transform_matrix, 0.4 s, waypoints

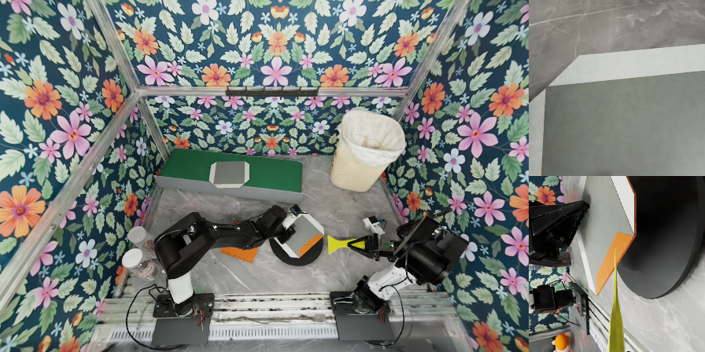R 162 -286 128, 27 87 -40, -2 -41 -91, 7. L 260 -87 89, 42 -68 -60, -85 -52 -1, 0. Camera -146 42 898, 64 -2 -77, -2 -100 1
right matrix: 0.962 -0.023 0.271 0.162 -0.256 -0.411 0.875 -0.286 0.092 -0.911 -0.401 0.128; gripper: 0.007
left matrix: 0.310 -0.854 0.418 0.260 -0.518 -0.520 -0.679 -0.087 0.797 -0.006 -0.603 0.089; gripper: 0.000

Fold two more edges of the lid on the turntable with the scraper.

right matrix: 0.954 -0.057 0.295 0.188 -0.296 -0.350 0.889 -0.289 0.053 -0.935 -0.351 0.133; gripper: 0.000
left matrix: 0.315 -0.858 0.405 0.266 -0.521 -0.513 -0.682 -0.105 0.793 0.004 -0.609 0.082
